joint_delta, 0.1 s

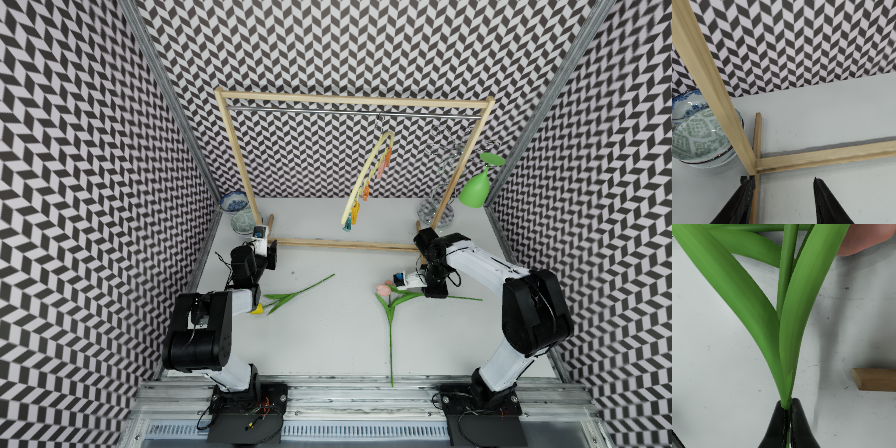R joints 18 99 68 -61 1 -68, 277 -211 72, -6 -4 -100, 100 -6 -5, 4. L joints 3 91 30 45 10 9, 425 299 138, 95 -12 -29, -15 -98 -9, 46. Camera -108 72 902, 62 0 -78, 0 -100 0

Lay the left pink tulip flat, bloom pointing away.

R442460486504493587496 L455463542260468576501
